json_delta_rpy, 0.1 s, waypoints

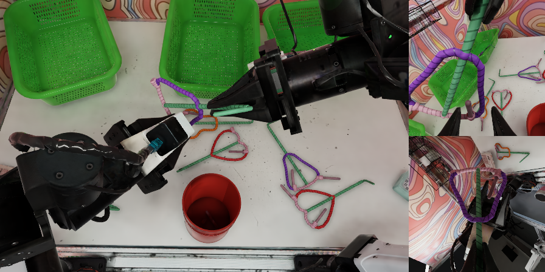R 183 -16 381, -8 90 -43, -56 -40 -73, 7. L 194 45 296, 70 -66 -27, -70 -58 -42, 33. Camera -16 15 690, 45 -3 -89, -1 -100 3

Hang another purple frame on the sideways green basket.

{"right": {"position": {"x": 0.2, "y": -0.1, "z": -0.2}, "rotation": {"roll": -0.1, "pitch": 0.0, "yaw": -0.1}, "grip": 0.05}, "left": {"position": {"x": 3.6, "y": -4.5, "z": 12.2}, "rotation": {"roll": -1.9, "pitch": -1.2, "yaw": -0.9}}}
